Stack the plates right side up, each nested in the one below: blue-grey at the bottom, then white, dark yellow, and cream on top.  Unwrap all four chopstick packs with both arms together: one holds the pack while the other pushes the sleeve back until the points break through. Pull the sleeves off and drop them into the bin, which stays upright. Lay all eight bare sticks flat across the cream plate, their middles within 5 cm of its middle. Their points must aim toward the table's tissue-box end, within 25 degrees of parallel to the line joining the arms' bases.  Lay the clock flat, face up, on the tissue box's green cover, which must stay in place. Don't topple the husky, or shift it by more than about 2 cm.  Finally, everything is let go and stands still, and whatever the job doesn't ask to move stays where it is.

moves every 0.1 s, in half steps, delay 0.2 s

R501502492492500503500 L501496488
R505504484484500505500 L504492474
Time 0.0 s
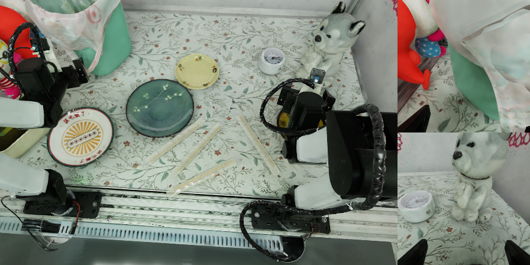C565 R577653357539527588592492462091 L395650379487533593599496516092

R509506459463498517500 L510480441
R514516441444498528500 L512468417500500500500
R514532423429498543500 L523472406486506495500
R505564409418498558500 L527490406469510492500
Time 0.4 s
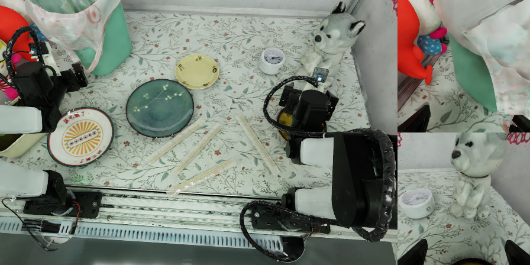C565 R579648354537534586592493463091 L396648372487533594599496515092

R494592394415498572486 L541528399433516491500
R486592387422498584486 L556562388401524491500
R476570393440500587475 L569572375384526504500
R471548406456504587482 L570582353377526517500
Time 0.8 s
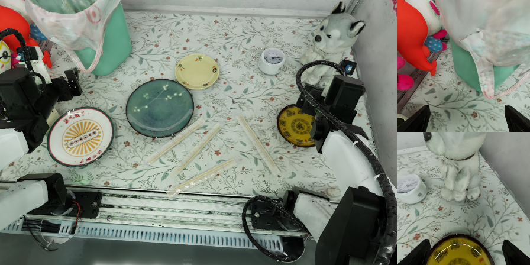C565 R585652344526567569591506460078 L401641360494546588599495510092

R464536416472506590472 L561586339384524536482
R466526420483510593481 L539578341398518554482
R469514426497516594479 L519558354421514568474
R467504434507518594489 L505536373443510574483
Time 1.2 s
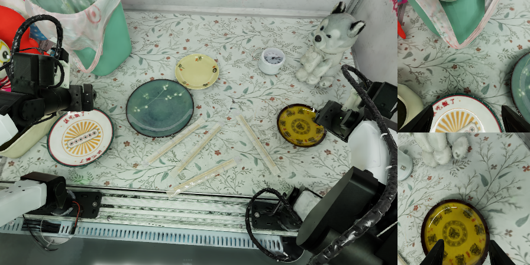C565 R588659330501583555578533447042 L416650342501585553599506489074

R466498442519522591493 L498518388468512583472
R468492448526526588500 L497508398484514585481
R467492466527520570500 L497500408500518588482
R465494485524512550500 L498494418514520587491
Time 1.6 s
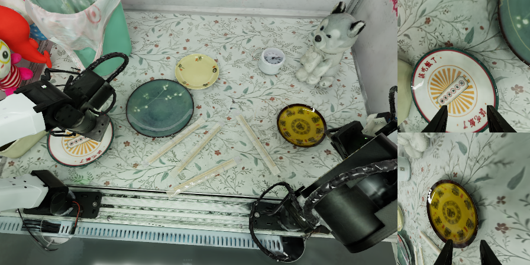C565 R589662318478577560546563437030 L425658323476591532587536465039

R462504505518500531500 L497488430528524580495
R465522509514498521500 L498482440535526572500
R471526508509498515500 L491480465534518552500
R480520507507498510500 L489480483531512538500
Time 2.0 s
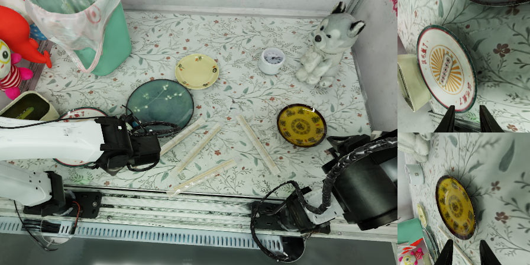C565 R587664316469567567530574440030 L430663308449574544556567452030

R487506509506498506500 L480490503524502522500
R486500507507498508500 L479504512517500517500
R482498505505500510500 L477506514511500513500
R478498504503500512500 L477508512509502511500
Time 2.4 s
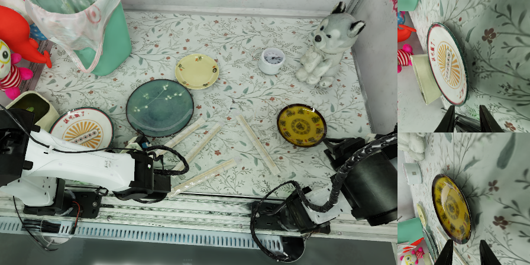C565 R587667317469566568531575441030 L430665305444563553546577457030

R478498502503500512500 L481498509507502512500
R478496502503498512500 L483492509507502512500
R482496501503500510500 L483486509507502514500
R484498499501500510500 L481482509507502514500
